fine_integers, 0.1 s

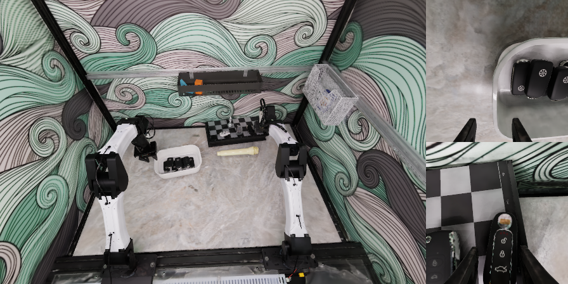R 664 -321 65, 68 -1 -73, -2 -100 -1, 42. L 438 275 101, 0 -10 -99, 18 -98 10, 36. Camera -108 -21 856, 65 -1 -76, -4 -100 -2
66409,-32134,6463,29235,-325,11489,4187,43760,27458,10104,30267,2759,-140,3645

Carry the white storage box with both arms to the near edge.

63956,-32087,11303,29362,-352,11279,4247,43738,27458,10106,30267,2759,-140,3630
